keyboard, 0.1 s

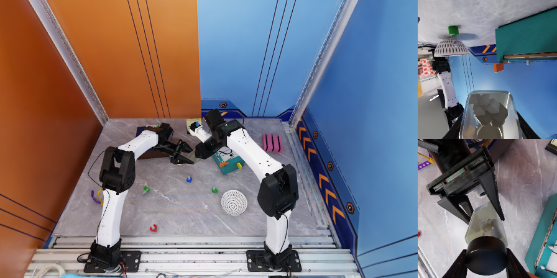R -34 683 508, -49 85 20, 64 19 74, 41. L -75 746 527, 93 27 -27, 30 -8 95, 45. Camera 879, 0 76 65, 100 0 0

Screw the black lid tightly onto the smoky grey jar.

R> k4 e7 j2 x11 L> x11
